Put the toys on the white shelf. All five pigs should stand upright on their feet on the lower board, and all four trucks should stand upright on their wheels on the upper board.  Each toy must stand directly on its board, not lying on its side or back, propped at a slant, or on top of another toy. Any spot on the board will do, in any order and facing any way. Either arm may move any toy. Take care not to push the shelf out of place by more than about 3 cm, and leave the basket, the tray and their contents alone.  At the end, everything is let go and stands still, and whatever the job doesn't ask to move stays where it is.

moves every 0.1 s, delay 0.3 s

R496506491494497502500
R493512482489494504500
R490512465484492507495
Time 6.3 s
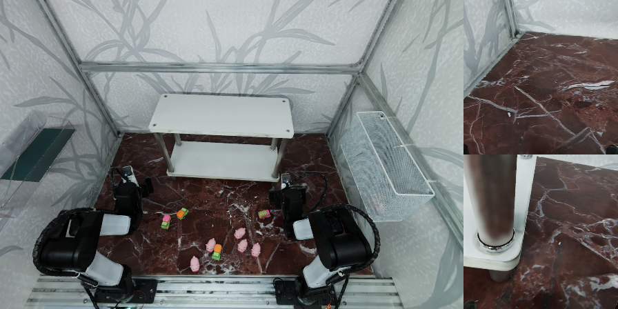C551 R559711373509542590598482498091 L399700378467530589594506533091

R487510452481492510495
R483510437479495509491
R478514427476497506491
R471518424476495504492
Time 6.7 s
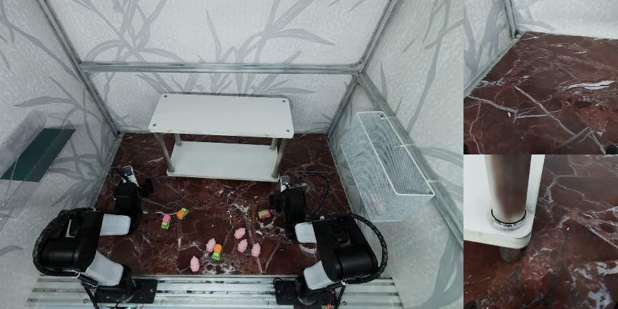C551 R557712367504549587599485504088 L399700378467530589594506533091

R473520426477495502500
R480518439483495502500
R483514452488495502500
R489513473493497501500
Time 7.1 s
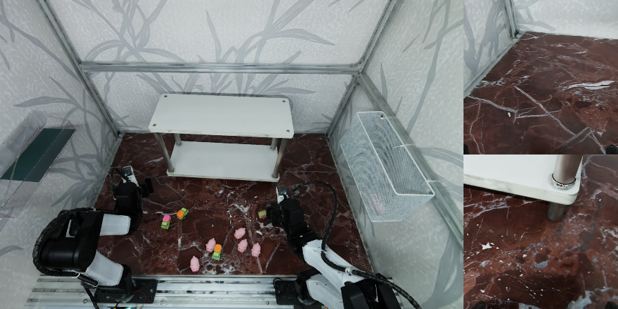C551 R546708350491559580599494515076 L399700378467530589594506533091

R491512489496497500500
R497510497
R499506500
R498499501
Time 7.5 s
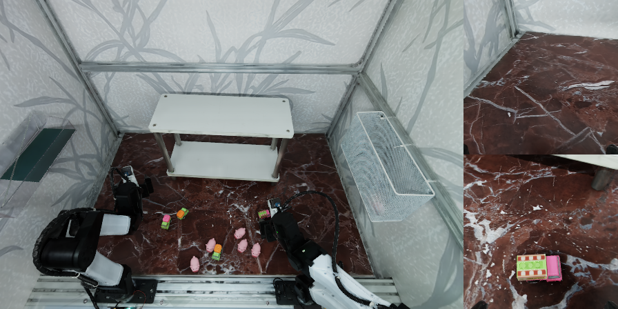C551 R538708337481564575597499525076 L399700378467530589594506533091

R498496502502501502500
R498496502502501502500
R498496502502501502500
R498496502502501502500
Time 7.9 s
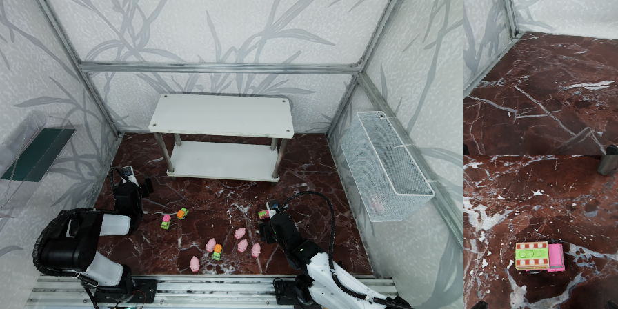C551 R538712336482568571597498526076 L399700378467530589594506533091

R499497502
R500498502
hold
hold
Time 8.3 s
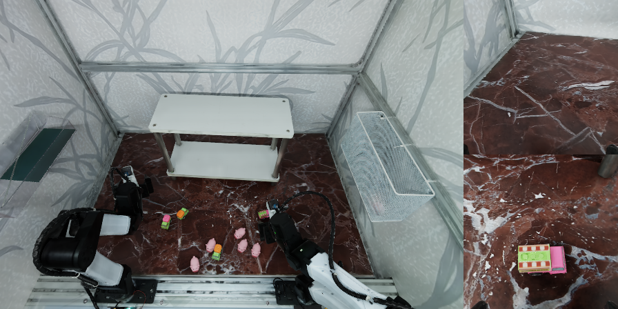C551 R538711336482567572597499525076 L399700378467530589594506533091

hold
hold
R497497503502496500500
R493493506504491501500
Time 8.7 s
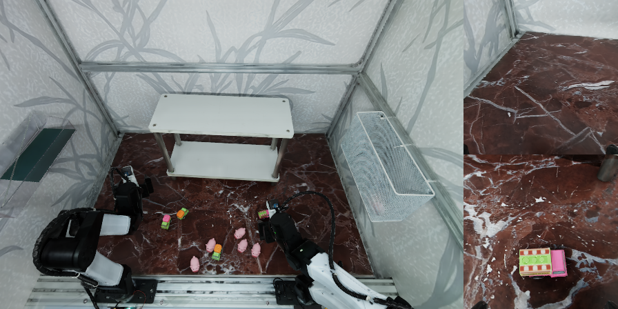C551 R538711337481566573597500525076 L399700378467530589594506533091

R491498515504491502500
R489505523504492502500
R488512525503494501500
R487517524502495501500
R488511521503496502500
